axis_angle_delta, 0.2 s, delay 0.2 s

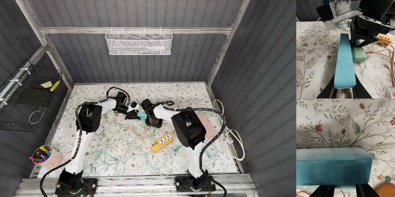R 349 -110 19, 20 -5 -98, -26 -97 -1, 41. L 414 -10 22, -25 -90 -36, -96 26 3, 30. Camera -124 -63 885, 63 -1 -78, -2 -100 0

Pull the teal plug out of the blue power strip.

right position: -3.9 0.0 0.3; rotation: -0.12 0.99 0.12 8.0; gripper: 0.0
left position: 1.8 -0.1 2.1; rotation: -0.34 -0.93 0.09 6.3; gripper: 0.0
